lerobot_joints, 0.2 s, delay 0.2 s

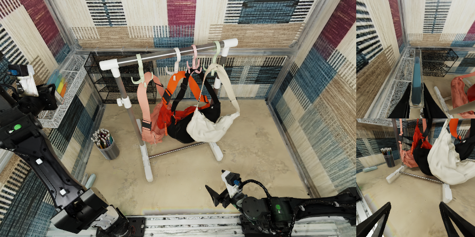R joints 91 28 15 -7 50 16, 133 -96 174, 77 59 -24, 61 -79 0, 92. L joints 44 83 108 -37 42 10, 356 489 488, 98 3 -17, 2 -100 -3, 19. Camera -110 55 881, 62 0 -78, -2 -100 -1
{"right_j1.pos": 90.9, "right_j2.pos": 28.5, "right_j3.pos": 15.0, "right_j4.pos": -7.3, "right_j5.pos": 50.4, "right_j6.pos": 15.9, "right_grip.pos": 100, "left_j1.pos": 43.9, "left_j2.pos": 83.3, "left_j3.pos": 107.7, "left_j4.pos": -37.4, "left_j5.pos": 42.1, "left_j6.pos": 10.3, "left_grip.pos": 21}

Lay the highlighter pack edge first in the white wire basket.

{"right_j1.pos": 90.9, "right_j2.pos": 28.5, "right_j3.pos": 15.0, "right_j4.pos": -7.3, "right_j5.pos": 50.4, "right_j6.pos": 15.9, "right_grip.pos": 100, "left_j1.pos": 39.0, "left_j2.pos": 96.3, "left_j3.pos": 123.0, "left_j4.pos": -37.9, "left_j5.pos": 36.7, "left_j6.pos": 12.9, "left_grip.pos": 0}
